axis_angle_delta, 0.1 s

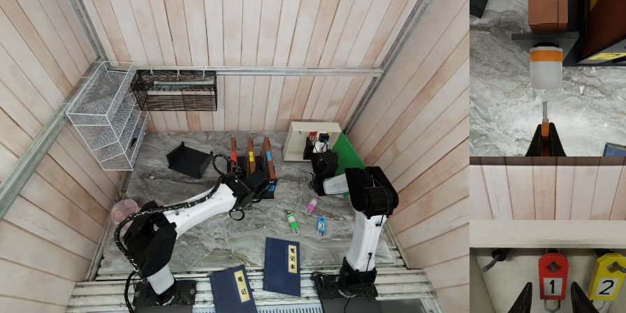R 550 -293 163, 100 -5 4, -5 -100 1, 40. L 271 65 130, 41 6 -91, 1 -100 -6, 5. Camera -106 90 878, 62 -3 -78, -4 -100 1

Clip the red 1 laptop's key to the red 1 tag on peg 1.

right position: 1.3 -0.2 -1.6; rotation: 0.04 1.00 -0.06 1.8; gripper: 4.0
left gripper: 0.0
